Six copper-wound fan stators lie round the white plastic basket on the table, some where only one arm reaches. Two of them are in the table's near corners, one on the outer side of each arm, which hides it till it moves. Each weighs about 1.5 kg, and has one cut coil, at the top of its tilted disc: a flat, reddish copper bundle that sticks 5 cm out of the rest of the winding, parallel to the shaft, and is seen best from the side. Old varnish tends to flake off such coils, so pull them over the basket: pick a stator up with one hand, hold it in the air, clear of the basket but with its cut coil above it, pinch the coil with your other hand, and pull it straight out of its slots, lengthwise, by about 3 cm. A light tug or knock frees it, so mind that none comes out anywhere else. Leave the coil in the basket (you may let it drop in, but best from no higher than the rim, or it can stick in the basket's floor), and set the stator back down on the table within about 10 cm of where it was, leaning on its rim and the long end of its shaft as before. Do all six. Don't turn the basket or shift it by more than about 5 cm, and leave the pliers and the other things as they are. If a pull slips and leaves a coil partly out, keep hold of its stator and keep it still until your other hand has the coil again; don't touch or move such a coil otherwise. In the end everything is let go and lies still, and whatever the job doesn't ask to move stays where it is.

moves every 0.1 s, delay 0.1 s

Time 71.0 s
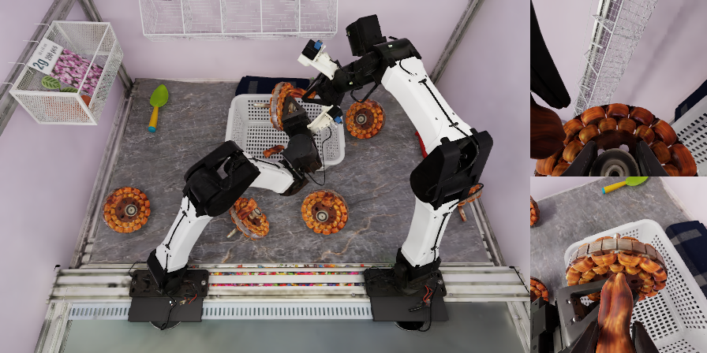C559 R523644399429567523539510592025 L515655404480485597538590522031

R500495491498497502500
R499495492499498502500
R499494494
R499495496
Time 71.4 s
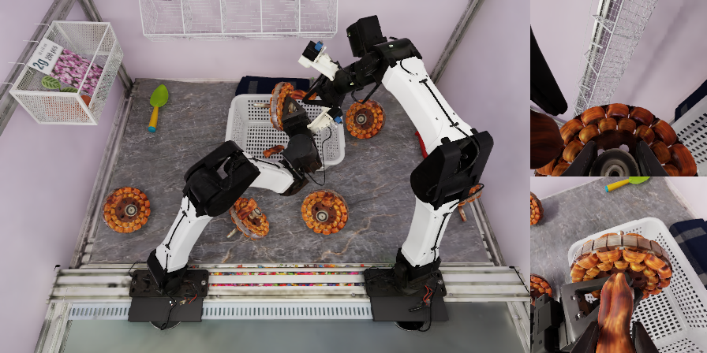C559 R523643397429567521538511592025 L515655404480485597538590522031

R499498498
R499502500
R500503501
R500503501
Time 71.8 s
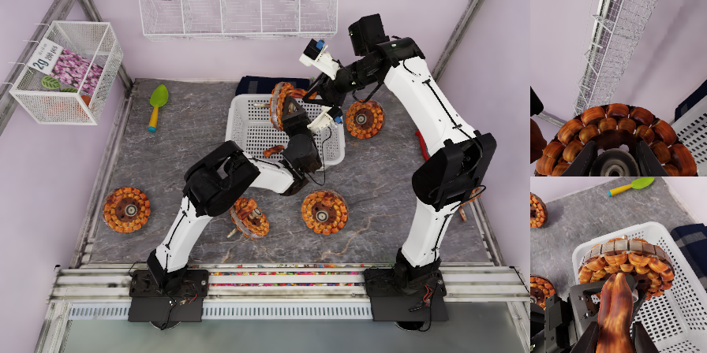C559 R523642396428566521537511592025 L515655404480485597538590522031

R500503501
R500503501
R500503501
R500502501
R500502501
R500502501
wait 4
R505491499
R510483497
R514476496 L498502503500500502490
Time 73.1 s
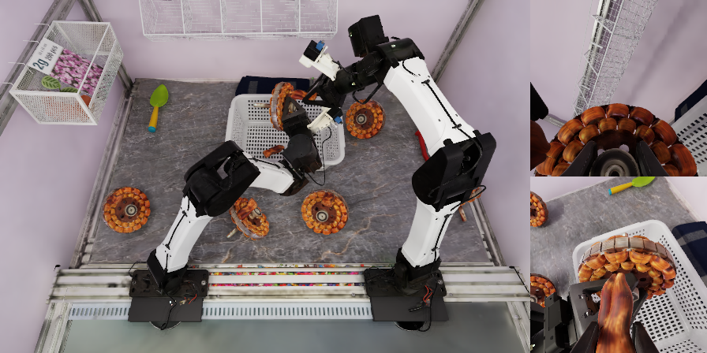C559 R524642396428566521537512592025 L515655404480485597538590522031

R515473495 L496503506499499504490
R509484494 L492505511499498508490
R504496494497498500500 L490506515498497511490
R500504495496498500500 L486506519496496515490
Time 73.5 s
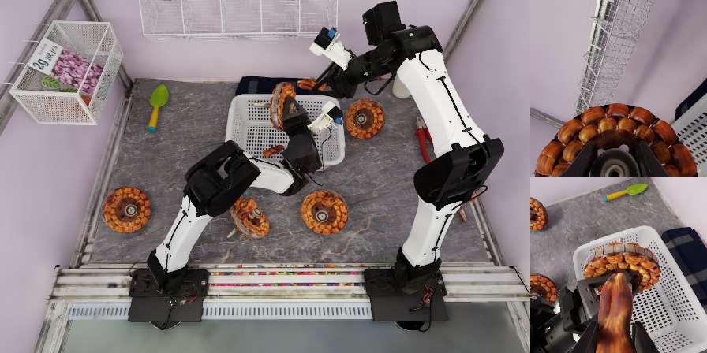C559 R528634395428565524538509592025 L515656405481484597533592521031

R499503498497498500500 L483505521495494517490
R499503500 L474501524493493517490
R499502500 L468499525491493518490
L474499519492494514490
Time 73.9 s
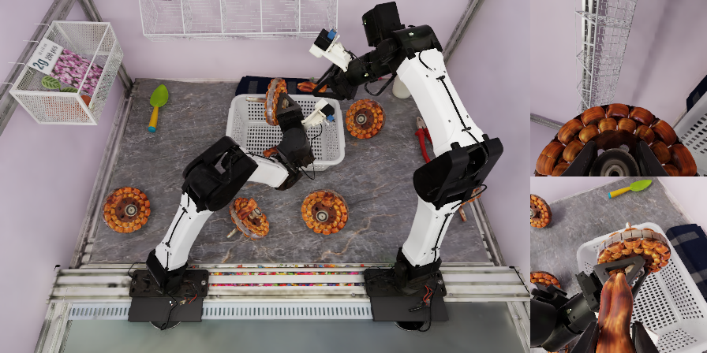C559 R528635395428566521537511592025 L508658412479486597518597518031

L467495515493494508490
R499498500 L460490510495494502490
L452485508497493498490
L459481502499494495490
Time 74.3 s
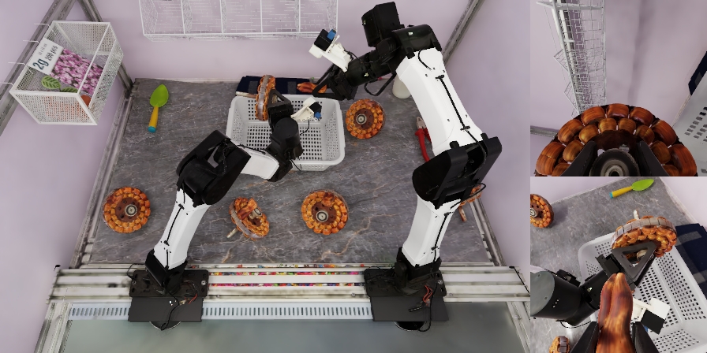C559 R528635395428566521536511592025 L501664419478493597506599509031

L451474500502491491490
L445469498504490487490
L439467497504489484490
L447467494505489485490
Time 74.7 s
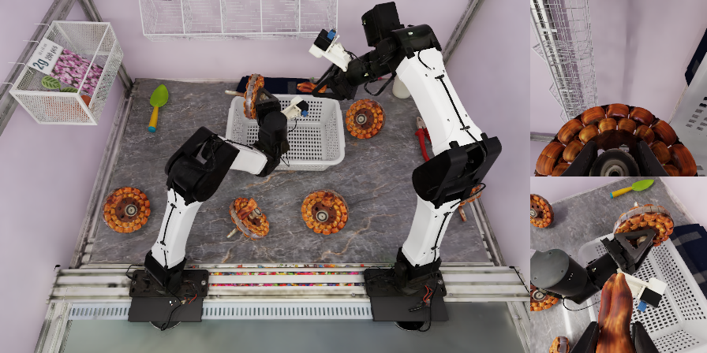C559 R528635395428566520536511592025 L492665423478497597508600504031

L443467494506487484490
L441469492507487483490
L436471492506487482490
L447471490507488484490
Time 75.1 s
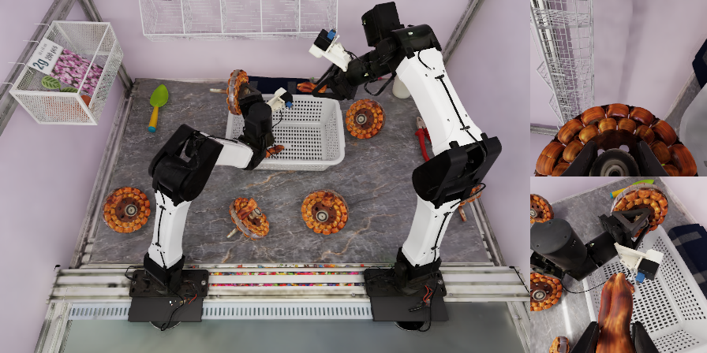C559 R528635395428566520536511592025 L479663426475502597518598503031

R498505504501500500500 L442471491508487483490
R497511508502500500500 L440471490509487481490
R495516511504500501500 L435472490509487479490
R496515509 L445470489510487482490
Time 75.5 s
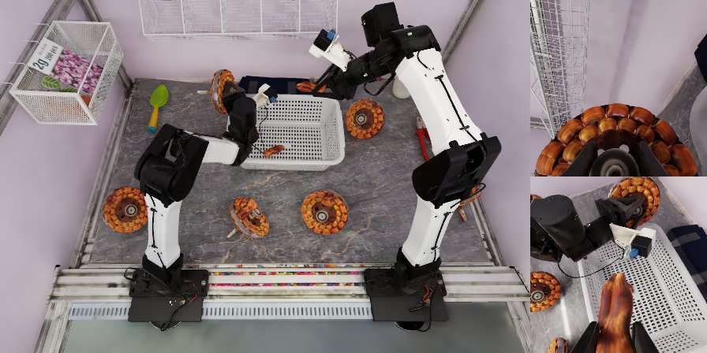C559 R527639396428566520537512592025 L467665428475508597529596500031

R495517509504500500500 L443471491511488482490
R494517510505500501500 L442474493513489481490
R493523509505500500500 L441475494514491480490
R492529508505500500500 L442477496515493479490
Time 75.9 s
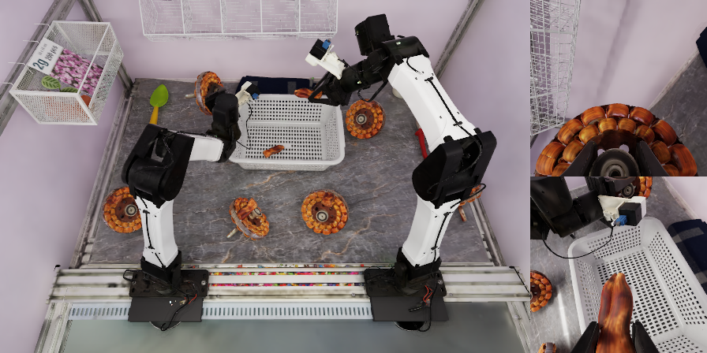C559 R527647399428566520537512592025 L458669430477513597539592497031

R490530508506499500500 L442477497516494479490
R490532509507500500500 L445476498518495480490
R493517508507500501500 L458467496519493484490
R493519508507501500500 L467469497521494485490
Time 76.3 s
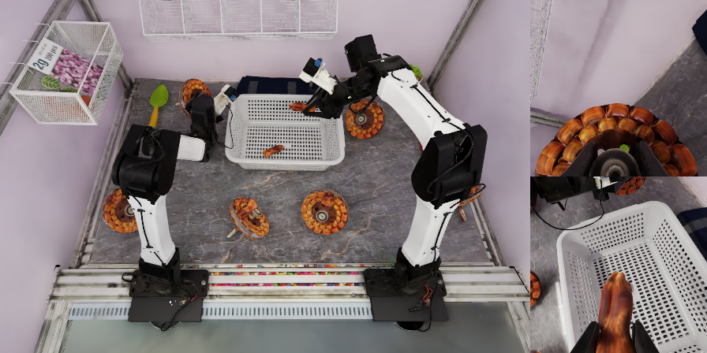C559 R524660400428567518535513593025 L444676432483520597553585492031

R493522509506501500500 L470473499522495486490
R492535507504501499500 L472480501522497485490
R494528506504501499500 L474480501521495488490
R494532507503501499500 L475484499520492490490
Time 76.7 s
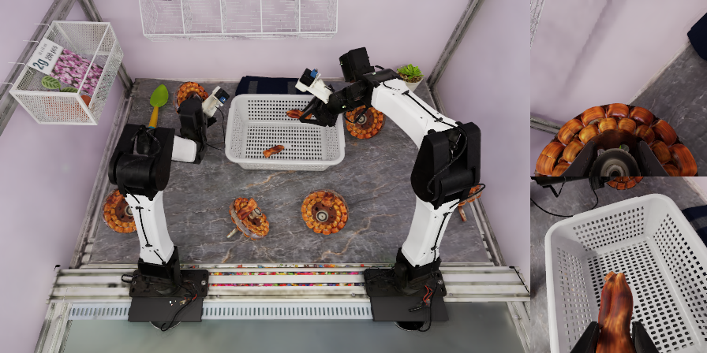C559 R522668401427566519534510593025 L443681433494520598561578488031

R493538507502501498500 L477484497520491491490
R493546506 L480481498522491490490
R493551504500502497500 L482478498523491491490
R494550503500502497500 L482474498523490491490
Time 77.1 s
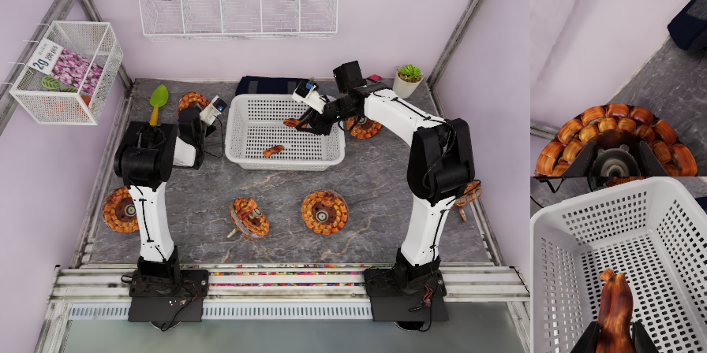C559 R520682401428567518533511594025 L444693433500523597565574483031

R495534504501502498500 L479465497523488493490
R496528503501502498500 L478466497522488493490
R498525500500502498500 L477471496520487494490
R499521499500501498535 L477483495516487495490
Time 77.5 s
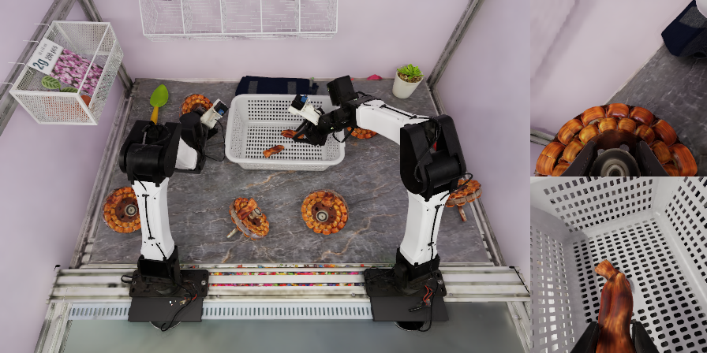C559 R520689402428567518534511594025 L444693434502518598567573485031

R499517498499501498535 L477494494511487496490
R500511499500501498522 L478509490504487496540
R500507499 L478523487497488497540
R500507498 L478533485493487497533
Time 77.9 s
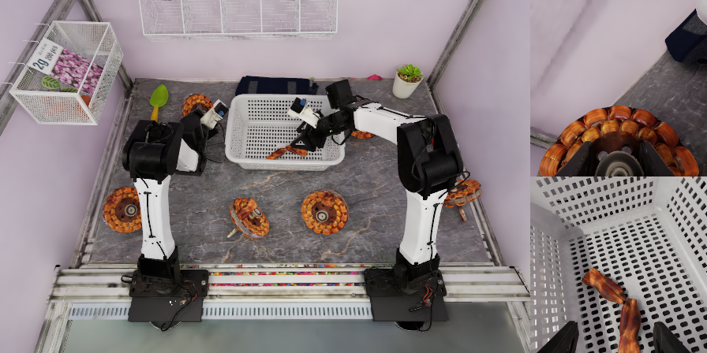C559 R519691402428567518534511594058 L445686435504504600568573494069

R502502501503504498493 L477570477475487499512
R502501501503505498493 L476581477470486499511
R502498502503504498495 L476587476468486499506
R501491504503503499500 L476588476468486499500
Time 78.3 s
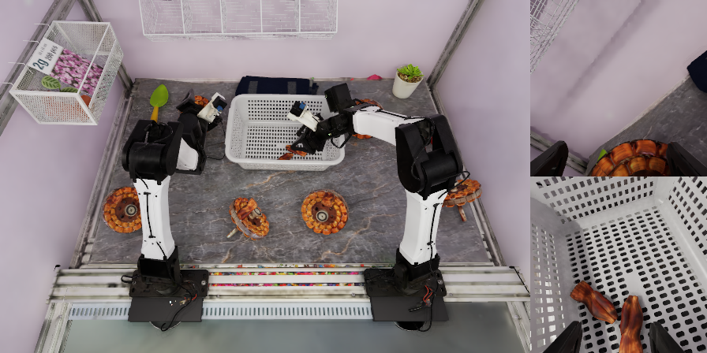C559 R520695401430569519536511593052 L445682435504498600568573499080

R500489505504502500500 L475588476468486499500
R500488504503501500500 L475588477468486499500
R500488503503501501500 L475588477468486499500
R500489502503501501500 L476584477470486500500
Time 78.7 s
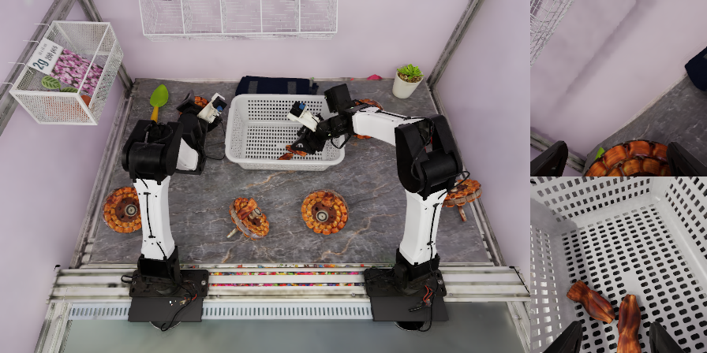C559 R520695402431569520537510592052 L445685434504502600570572496080

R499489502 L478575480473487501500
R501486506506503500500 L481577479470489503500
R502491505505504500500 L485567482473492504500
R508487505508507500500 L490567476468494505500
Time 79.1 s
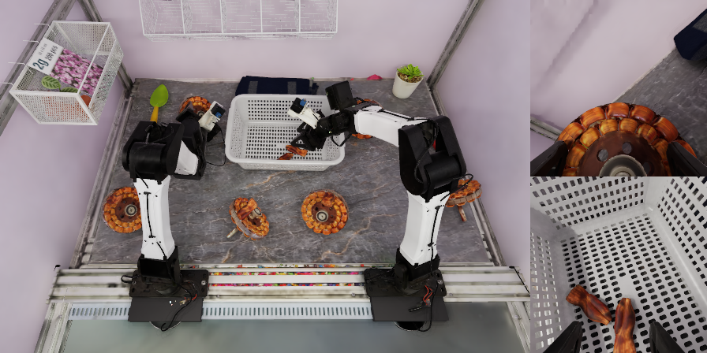C559 R520690403431567526539505592052 L443692432498511599571570493081

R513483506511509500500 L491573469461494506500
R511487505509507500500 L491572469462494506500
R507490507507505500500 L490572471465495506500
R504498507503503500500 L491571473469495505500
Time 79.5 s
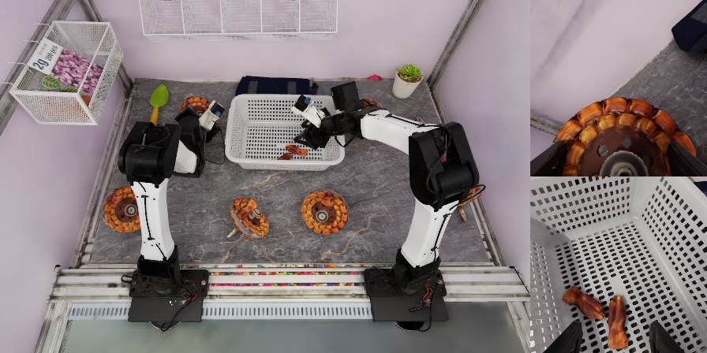C559 R522684404432564535544497590052 L442693430496518598570570490081

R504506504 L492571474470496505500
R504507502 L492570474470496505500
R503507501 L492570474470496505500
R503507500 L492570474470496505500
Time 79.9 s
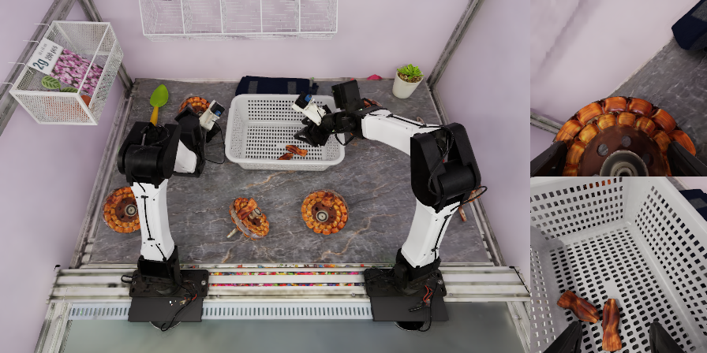C559 R522684404433564537545496589052 L442693430496519598571570490081

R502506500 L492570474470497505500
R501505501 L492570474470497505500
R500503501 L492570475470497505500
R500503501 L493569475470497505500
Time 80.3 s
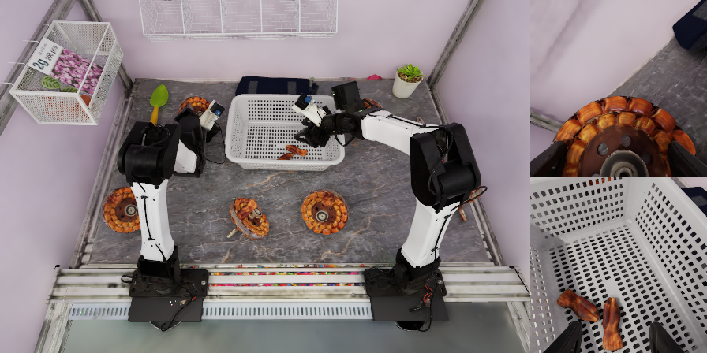C559 R523685404433564537545496589052 L441693430495519598571570490081

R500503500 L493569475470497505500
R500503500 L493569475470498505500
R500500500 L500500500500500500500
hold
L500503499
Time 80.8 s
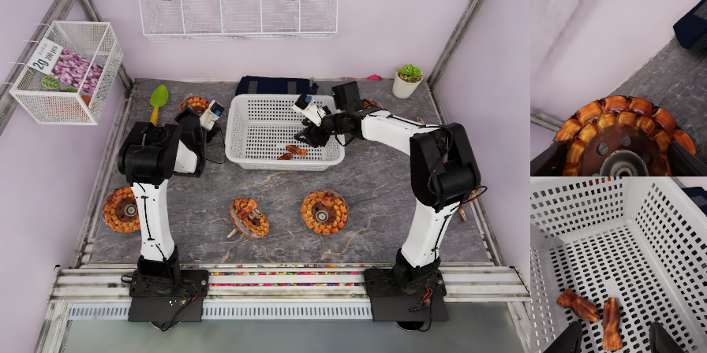C559 R523685404433564537545497589052 L441693430495518598571570491081

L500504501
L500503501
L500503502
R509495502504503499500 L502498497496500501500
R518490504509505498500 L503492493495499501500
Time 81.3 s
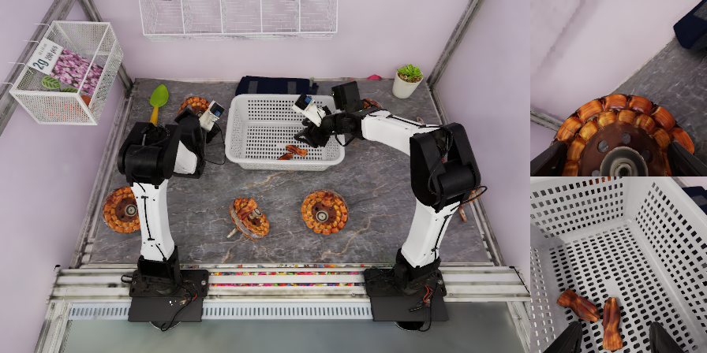C559 R523685404433565537546497589052 L441693430495518598571569491081

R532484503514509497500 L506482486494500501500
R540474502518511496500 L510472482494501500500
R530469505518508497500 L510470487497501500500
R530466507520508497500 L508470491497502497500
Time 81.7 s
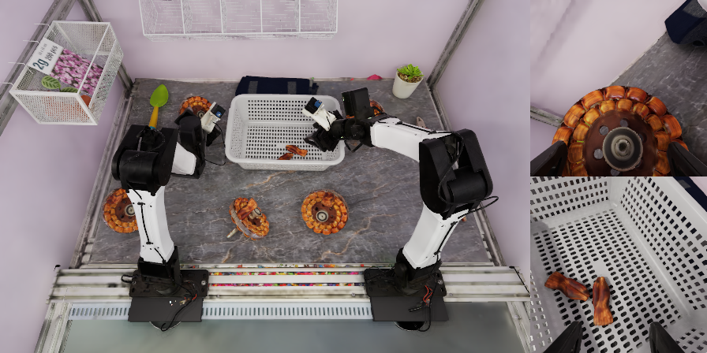C559 R533684403440564548554488583052 L443689425495525597571569486081

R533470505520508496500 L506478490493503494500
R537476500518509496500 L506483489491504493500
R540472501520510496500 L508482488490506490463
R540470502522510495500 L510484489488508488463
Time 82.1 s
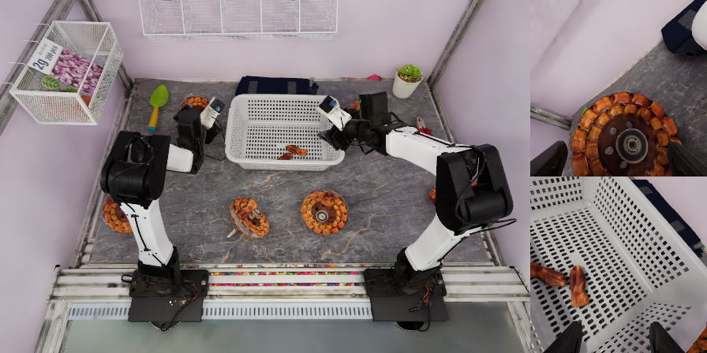C559 R544679403448559561561476575052 L445684422498532595574564480064

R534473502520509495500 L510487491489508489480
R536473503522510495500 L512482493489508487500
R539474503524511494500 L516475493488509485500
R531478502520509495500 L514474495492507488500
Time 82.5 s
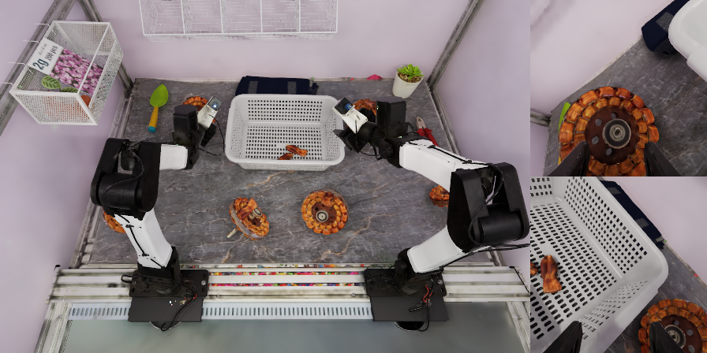C559 R556676402458551575567462564052 L447685419508545589579551467044

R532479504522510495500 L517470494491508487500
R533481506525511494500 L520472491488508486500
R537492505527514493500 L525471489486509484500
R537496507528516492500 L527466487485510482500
